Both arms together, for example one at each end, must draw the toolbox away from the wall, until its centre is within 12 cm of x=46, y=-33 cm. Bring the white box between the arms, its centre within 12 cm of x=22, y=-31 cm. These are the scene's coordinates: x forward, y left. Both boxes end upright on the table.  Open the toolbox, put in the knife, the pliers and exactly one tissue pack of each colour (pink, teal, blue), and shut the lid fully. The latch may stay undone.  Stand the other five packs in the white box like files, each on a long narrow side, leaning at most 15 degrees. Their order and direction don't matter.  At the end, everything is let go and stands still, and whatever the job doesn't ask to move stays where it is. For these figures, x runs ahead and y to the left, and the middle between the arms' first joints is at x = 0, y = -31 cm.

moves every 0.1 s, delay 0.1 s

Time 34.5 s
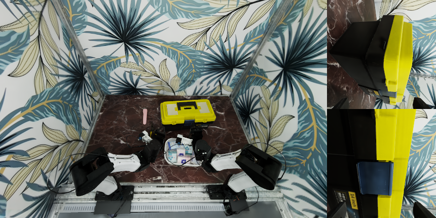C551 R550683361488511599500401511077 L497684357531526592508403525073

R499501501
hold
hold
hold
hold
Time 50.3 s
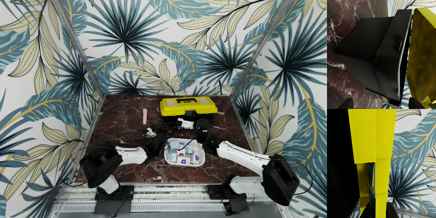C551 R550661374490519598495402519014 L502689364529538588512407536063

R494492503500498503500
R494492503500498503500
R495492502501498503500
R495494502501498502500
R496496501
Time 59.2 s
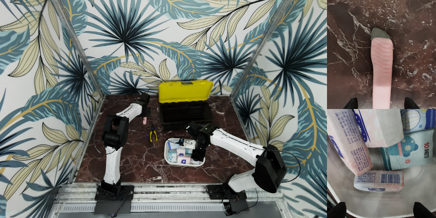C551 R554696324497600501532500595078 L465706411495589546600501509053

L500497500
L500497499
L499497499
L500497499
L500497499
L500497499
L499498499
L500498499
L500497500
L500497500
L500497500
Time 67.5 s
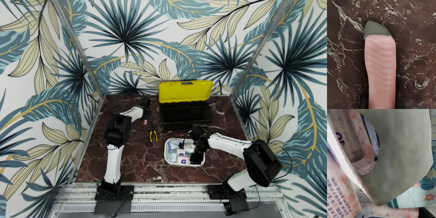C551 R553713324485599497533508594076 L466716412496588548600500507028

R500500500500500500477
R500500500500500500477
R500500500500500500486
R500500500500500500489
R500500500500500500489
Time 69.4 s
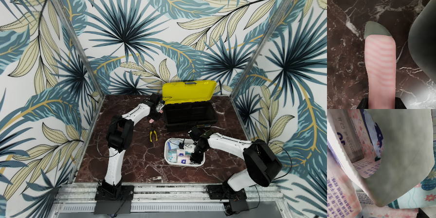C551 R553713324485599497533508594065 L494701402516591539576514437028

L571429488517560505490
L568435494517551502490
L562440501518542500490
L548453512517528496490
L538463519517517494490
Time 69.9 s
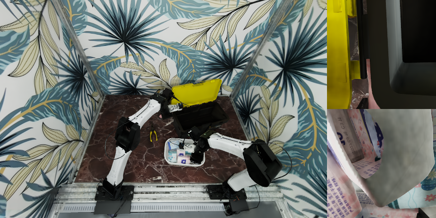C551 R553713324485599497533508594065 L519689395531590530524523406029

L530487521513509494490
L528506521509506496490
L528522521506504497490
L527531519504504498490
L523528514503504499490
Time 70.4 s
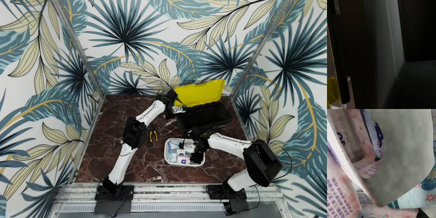C551 R553713324485599497533508594065 L525702400530592526516522404029

L522522512503504499490
L520511511505504499490
L516516508504504501490
L511516503504504503490
L508515501504504504490
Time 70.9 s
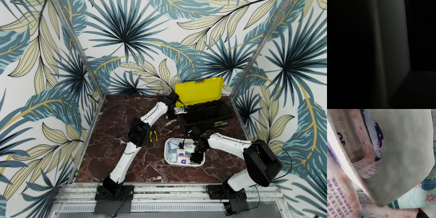C551 R553713324485599497533508594065 L530706403535590526516521404028

R504488494497500498490 L506515500503504505517
R508475487494500496490 L506515500503504505517
R509460486493500495490 L506515500504504505513
R509448488495499496490 L502513501505503506500
R509436493496497496490 L500498500507503504500
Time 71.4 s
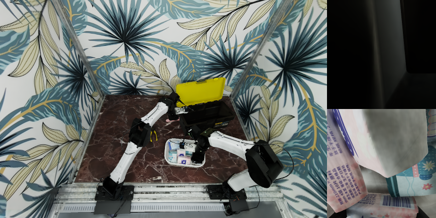C551 R554707322488599492533511594065 L531706403537590524516520403044

R511430495497495495490 L498482499509503503500
R514424510500492495490 L493459494511503502500
R518423521502489494490 L488435491512502500500
R518428545510487495490 L485413495515499497500
R514438563515485496490 L487394502519497492500
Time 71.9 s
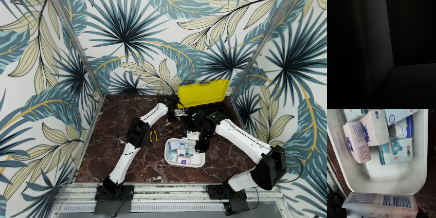C551 R555679330487599496527507596065 L529705397535591523513520403044

R518460574516483494490 L487393508519488486500
R522476580516481493490 L483404508516480483500
R526493581515481491490 L467430504507464478524
R525501583516481491490 L452448502501452474524
R523503583516482493490 L439460495496444473513
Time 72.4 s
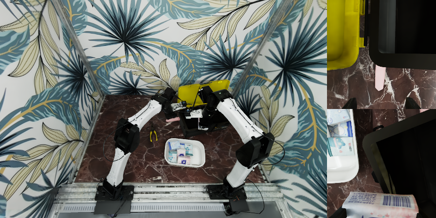C551 R562667362490599513511489599065 L522683393540585533534520408061

R521502584517482494490 L437459493496442473500
R520500581517485495490 L440456494498442473500
R518500576516488495490 L441456494498442473500
R512511560512492496490 L446464499500442473500
R507522546509496497490 L449474503501441473500
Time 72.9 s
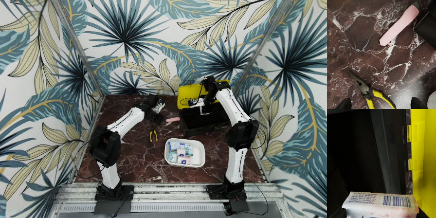C551 R571673396491596527494472596065 L490682384531586541590488458067

R505541521500498496490 L469500502500451479500
R504554506494499496490 L485521501499462485500
R503542501494500496490 L496511507504475490500
R503527501496500497490 L499493514508484494500
R504519498495501497490 L502477521513491496500
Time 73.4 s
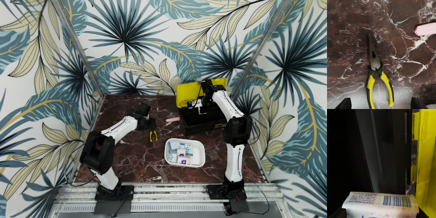C551 R571685401491596527492472596065 L479696378523589540596473504067

R504515497496501497490 L502474520514495498500
R504508498498501497490 L501475518513496499500
R505507494496501497490 L500476517512497499500
R504505495497501497490 L500478514511498499500
R504503496498501498490 L500479511509499499500
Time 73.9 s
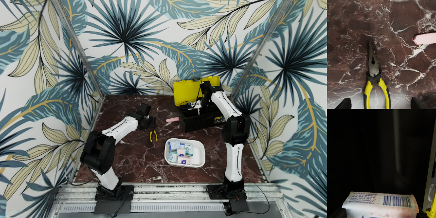C551 R572688401493597524491475596065 L479693381522586546596472506067

R502501497 L500483507507500499500
R501499498 L500490503503500499500
L501497501
R500498500
R500498500
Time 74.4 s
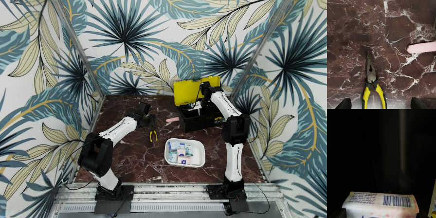C551 R572689400494597523491476597065 L479689383523583552595470505067

R500498500
R500498500
R500498500
R500498500 L500502499
R500498500 L500503498
R500498500 L500503498
R500498500 L500503498
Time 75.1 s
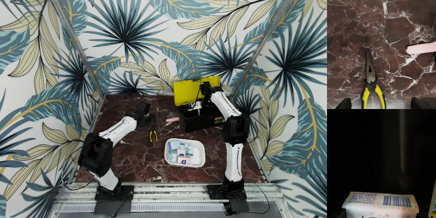C551 R572689400494597523491476597065 L479688383523582552595470505067

R500498500 L500503499
R500498500 L500502500
R499522506499500500490 L507518506501494496500
R498546512 L513534512501488492500
R498558511496500499490 L510543505499489494500
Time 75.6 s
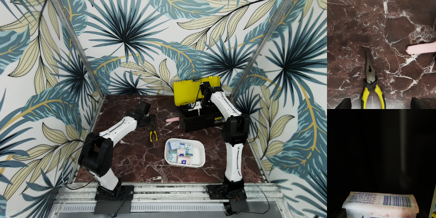C551 R572691400494597523491477597065 L480690383524582552595469507067

R498563509494500499490 L502544496496492498500
R499550506494500499490 L497524497498495500500
R499536504496500500490 L497508501501496500500
R500530503497501500490 L498503503502497500500
R500529503497501500490 L498504501
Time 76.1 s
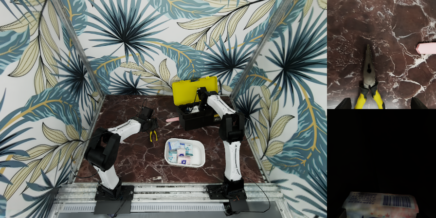C551 R572703401496598517490483598065 L482701382523584549593466515067

R499529503497501500514 L498504501
R499529503497501500513 L498504500
R500528503497500500509 L498505499
R500527503497500500506 L498505498
R500527502497500500506 L499504498
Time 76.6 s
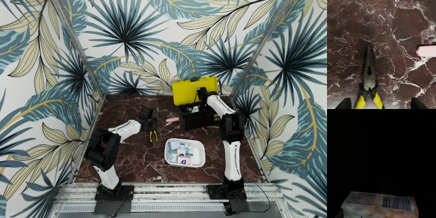C551 R572703400496599517490483598072 L481701383522583551593466516067

R500527501497500500505 L499502499
R500527501497500500505
R500527501496500500505
R501512497497500500505
R501497492497500500505
R502473489500500500506
R502449486502501501506
R503427485505502501505
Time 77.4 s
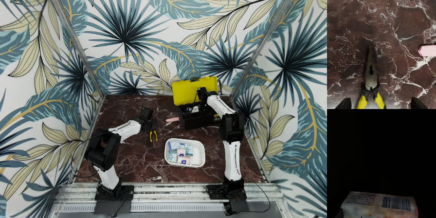C551 R572703400496599515491484598072 L481702383521583551593467516067

R502405489510502502505
R497391507522508505505
R492382525533513506505
R479395509532529507507
R468413487526544508507
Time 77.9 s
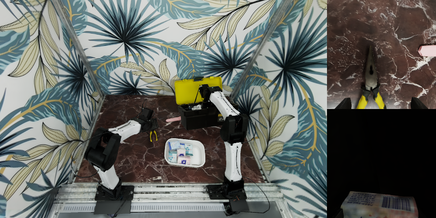C551 R574690391498600509500492600072 L481702383521583551593467516067

R454431462519551508507
R447444449514554509507
R447450447513555510507
R452452450513558510506
R454452455515561512506
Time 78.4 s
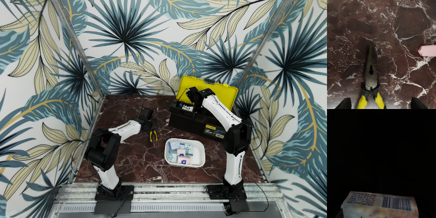C551 R552679368502599510552490585072 L481702383521583551593467516067

R452453459516562514507
R448468464517560516507
R445482469517558519506
R452506475515549517506
R456522483514540517506
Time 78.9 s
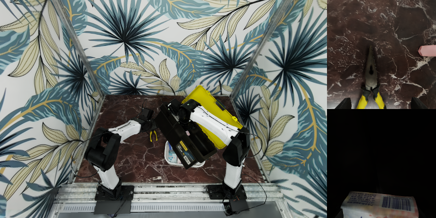C551 R527679346502599512594494535072 L481702383521583551593467516067

R469525491513526512506
R476528495512515508507 L504494503
R482531500509507503506 L505491505503501498500
R490537498505503498505 L506490506503501498500
R492536498502500497500 L508488507504502497500
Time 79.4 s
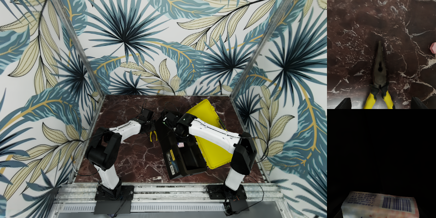C551 R521686338498598519600501507074 L478705381517586548594471519067

R493534497500499495500 L509487507504502496500
R494533496499498494500 L511486507505502496500
R494533495498498494500 L510486507505502496500
R494533495498498494500 L510486507505502496500
R494533495498498494500 L510487507504502496500
R494532495498498494500 L510487506504502496500
R494532495498498494500 L509487506504502496500
R494532495498498494500 L509488506504502496500
R494532496498498494500 L509488506504502496500
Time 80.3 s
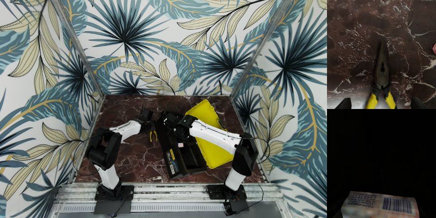C551 R521687338496598522600502506075 L478706381517586548594471519067

R494532496498498494500 L507488505504502497500
R493532496498498494500 L506489505503501498500
R493532496499498495500 L505491504503501498500
R492532497499498495500 L503493502
R493533497499498494500 L502494502
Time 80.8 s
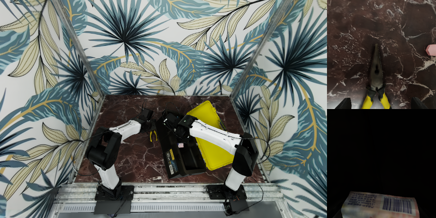C551 R521686338497598521600502505076 L479704382519585549593469518067

R493533498499497494500 L502495501
R493533498499497494500 L502495501
R493533498499497494500 L501495501
R493533498499497494500 L501495501
R493533498499497494500 L501495501
R493533498498497494500 L501496501
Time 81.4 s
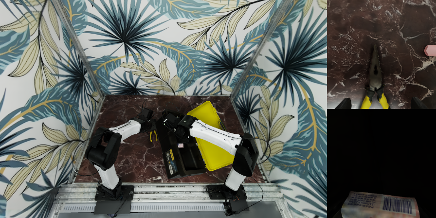C551 R521686338496598521600503505076 L480704382520585550593468517067

R494533499499497494500 L501497500
R495531499499497494500
R496525498500497495500 L497511496497499502500
R495522496500496495500 L497517495495498502500
R496522495499495494500 L497518494494498502500
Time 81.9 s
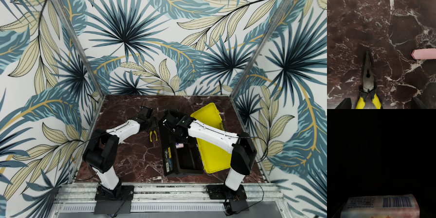C551 R520689339497598521600503503078 L481698384522581554593465513067

R496521494499495494500 L497518494494498502500
R496521494499495494500 L497518494494498502500
R496521494499495494500 L497518494494498502500
R496521494499495494500 L497518494494498502500
R496521494499495494500 L497518494494498502500
R496521494499495494500 L497518494494498502500
R496521494499495494500 L497518494494498502500
R496521494499495494500 L497518494494498502500
R500500500500500500500 L500500500500500500500
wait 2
R496501498 L497504497
R496501498 L495507496498499502500
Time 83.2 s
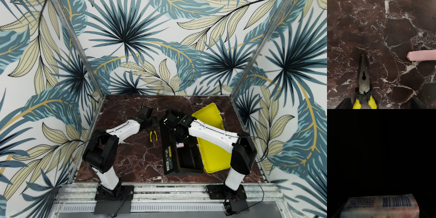C551 R521690340497598520600503501078 L482696385525579556592463511067

R495501497 L494511495496499503500
R495501497 L494513495496499503500
R495501497 L494513495496499503500
R495501497 L487510496496503503487
R496501498 L479506497497507502487
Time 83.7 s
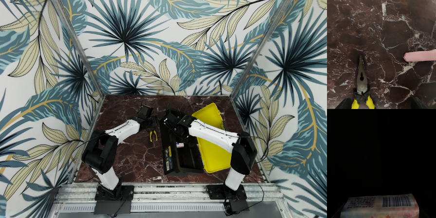C551 R521690340497598520600503501078 L483695385526578557592462510065

R496501498 L475505505500516504493
R498500501 L472505513503522505500
R499499503 L476510523507532508500
R500499503 L485518528509540509500
R501499503 L495532526508544511500
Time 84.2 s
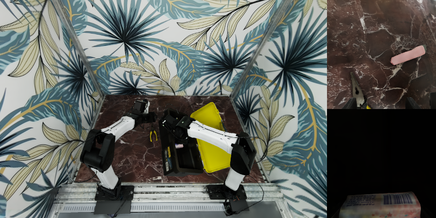C551 R520690338497598520600502503078 L484687393545570555589458481055

R501499503 L500541520506544511500
R501499503 L509544510504543511500
R501499503 L517545504504542511500
R501499502 L527548497503541511500
R500499502 L533552492501539512500
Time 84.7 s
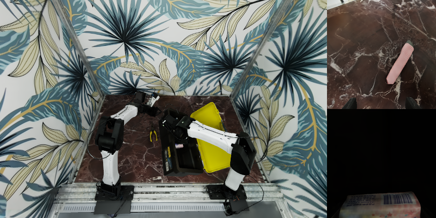C551 R520690338497598520600502503078 L497688408568562539565473429055

L540554489500533512500
L539554489500527512500
L532553485497519511500
L525553483494513511500
L512549482492508511500
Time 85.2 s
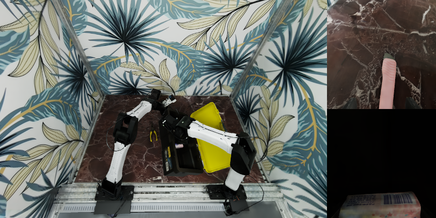C551 R520690338497598520600502504078 L525692408578560519531490405055

L503546484490504510500
L488544489489500510500
L479543494489498510500
L474544496489496510500
L474545496489496510500
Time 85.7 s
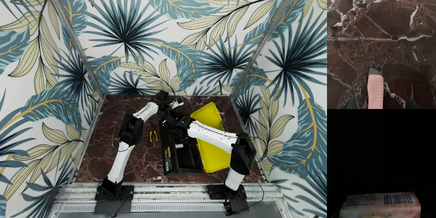C551 R520690338497598520600502504078 L535692403579559514522493403055

L473545496488496510500
L473545496488496510500
L475542495489497510500
L478533495491497509500
L485520495494498506500
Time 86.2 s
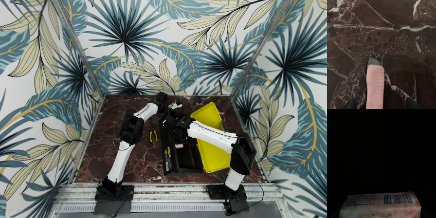C551 R520690338497598520600502504078 L530702403575565511525487404055

L494508496497499504500
L500501497
L502498499
L503497500
L502496501
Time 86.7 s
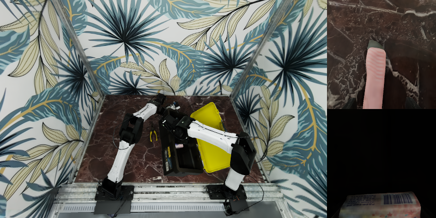C551 R520690338497598520600502504078 L528705402572568509527485405055

L502496501
L502496502
L502496502
L501496502
L501496502
L501497502
L501497501
L501498501
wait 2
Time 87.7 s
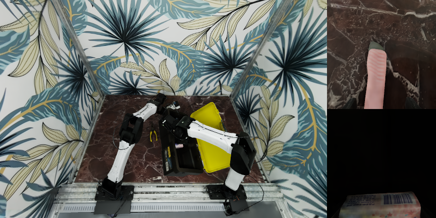C551 R520690338497598520600502504078 L528704403573568510527485405055

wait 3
L500507504504502497500
L500514508507504494500
L498523506506503495500
L495530502502502497500
L493529499499500499500
L494524497497500500500
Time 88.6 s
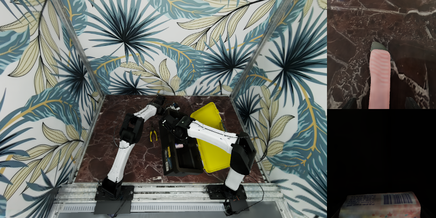C551 R520690338497598520600502504078 L528708404575565512524490404055

L496516497
L497511497
L497509497
L497508498
L498508497
L497508497
L497508497
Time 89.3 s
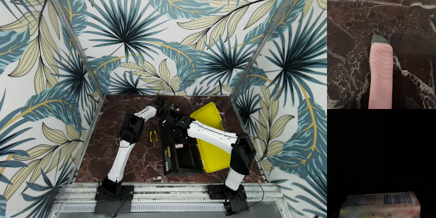C551 R520690338497598520600502504078 L528711404575566511524489404055

L498507498
L499504499
hold
L500501499500500500460
L500501499500500500460
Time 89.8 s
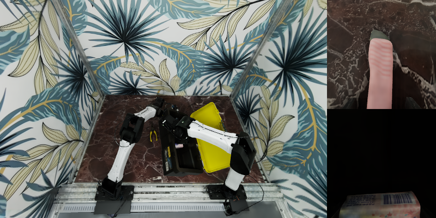C551 R520690338497598520600502504078 L527713403575565510524487404046

L500501500500500500478
L500500500500500500488
L500500500500500501488
L500500500500500501488
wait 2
L495489497498501501490
L490477493496502502490
L478461499498499501490
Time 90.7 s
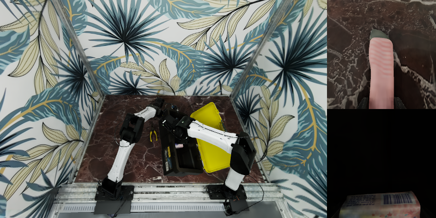C551 R520690338497598520600502504078 L527713403575565509523487404027

L467445507502496499490
L449437509504492498490
L436432508506490497490
R501496500499498499500 L430435502506489497490
R503493499497496497500 L431442498505490497490
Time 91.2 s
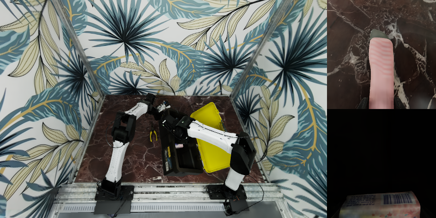C551 R520690338497598520600502504078 L508703405572568514533484407027

R502490501497495497500 L434450491504490497490
R504487501497495497505 L436454485504491497490
R506484501497495496505 L437457479503491497490
R508483501498496495500 L437456477504491497490
R507481503499497497500 L445458479505492497490
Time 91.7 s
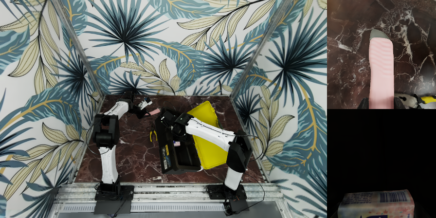C551 R516687341494598518600505507080 L477692402568568526549484414027

R506480505501498498500 L453462481505493498490
R506486502 L468468488505495498490
R504491501 L478473493505496498490
R500496497 L491478495504499498490
R502500494 L498480496504500498490
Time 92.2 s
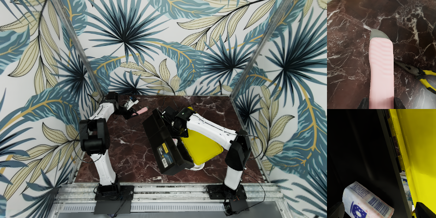C551 R518682344495598520600504506082 L458686398565568535559485421027

R503502493498498498500 L503479496504501498490
R504502492498498498500 L503479497505501498490
R503502493498499498500 L503479497505501498490
R502502494 L503479497505501498490
R502502494 L503480498504501498490
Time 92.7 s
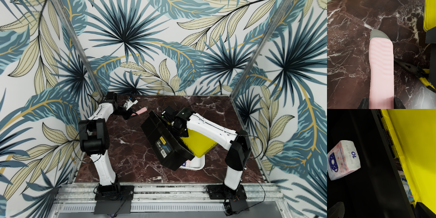C551 R518682344496598520600503507082 L458685398565567536559485421027

R502502495 L502487499503501498490
R501502496 L501495499
R501501497
hold
L499501501
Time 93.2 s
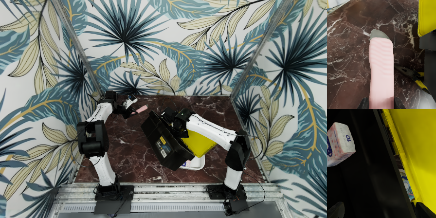C551 R518682343497598519600502508082 L458680397567564537558487419027

L499501501
hold
hold
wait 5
R504497505500498502474
R507496508499495503474
